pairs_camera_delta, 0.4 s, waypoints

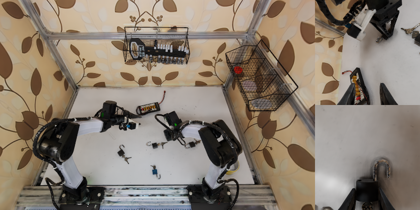R 77 177 983, -16 27 95, 92 -32 24, 31. L -106 87 925, 87 7 48, -16 98 15, 33. Camera 892, -1 -63 -78

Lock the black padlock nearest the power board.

R: position x=+0 y=-19 z=-24 rotation rx=-0.4 ry=-0.4 rz=-0.8 grip=-31 | L: position x=+0 y=+0 z=+0 rotation rx=+0.0 ry=-0.1 rz=+0.0 grip=-1
